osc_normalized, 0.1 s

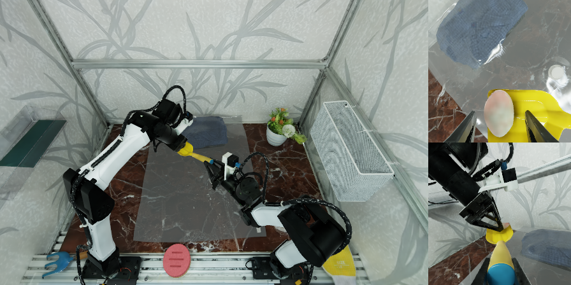R 308 -48 245, 70 69 18, 71 -66 -24, 24. L 411 80 242, 44 -17 -88, -61 -77 -16, 54. Camera -121 -71 885, 63 1 -77, 0 -100 0

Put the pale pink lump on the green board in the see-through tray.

[0.000, 0.000, 0.000, 0.000, 0.000, 0.000, 0.99, 0.005, -0.001, -0.013, 0.000, 0.000, 0.000, -0.15]
